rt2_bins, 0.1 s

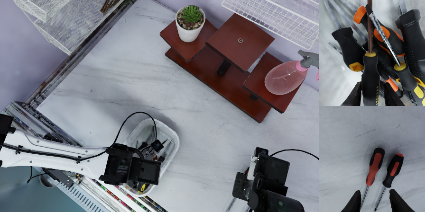R 278 -254 90, 25 -14 -96, 28 -94 21, 43. L 120 72 46, 6 -2 -100, -32 -95 0, 35. Camera 148 -5 759, 26 17 -95, 57 -82 0

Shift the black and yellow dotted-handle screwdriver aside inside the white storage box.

0 122 132 134 118 118 147 136 128 128 127 128 128 128 158
